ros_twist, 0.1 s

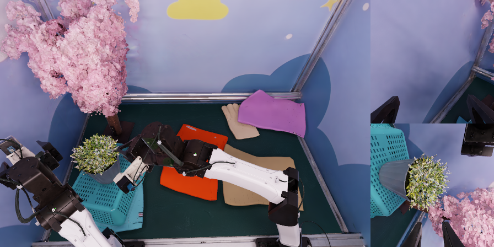R 215 245 338, 33 84 -43, 15 40 90, 29. L 197 521 362, 67 73 -12, 74 -68 0, 91. Camera -125 78 885, 64 -3 -77, -3 -100 2

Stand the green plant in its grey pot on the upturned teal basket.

right_twist: {linear: {x: -0.019, y: -0.042, z: 0.013}, angular: {x: 0.00, y: 0.00, z: 0.00}}
right_gripper: {position: 0.030}
left_twist: {linear: {x: 0.000, y: 0.000, z: 0.000}, angular: {x: 0.00, y: 0.00, z: 0.00}}
left_gripper: {position: 0.091}
